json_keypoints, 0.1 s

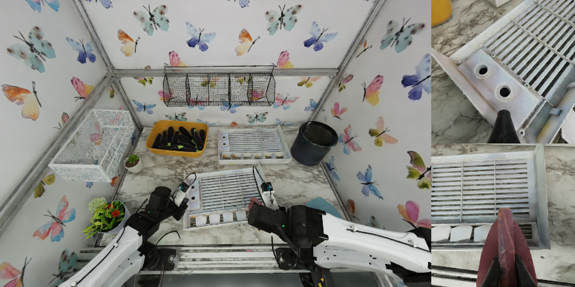R 140 -135 160, 54 8 -84, 11 -99 -3, 17. L 213 176 71, 56 -46 -69, -63 -77 0, 0. Camera -53 42 802, 63 0 -77, -1 -100 0
{"right": {"points": [75.6, -145.5, 260.7, 138.0, -117.2, 160.5, 142.1, -153.6, 159.5]}, "left": {"points": [146.0, 230.6, 154.0, 206.7, 167.8, 71.1, 219.4, 183.3, 71.0]}}

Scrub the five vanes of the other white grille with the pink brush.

{"right": {"points": [58.5, -141.8, 259.5, 118.2, -120.2, 157.2, 121.2, -140.0, 156.7]}, "left": {"points": [144.3, 232.6, 150.9, 203.0, 171.4, 65.4, 215.6, 186.9, 65.3]}}
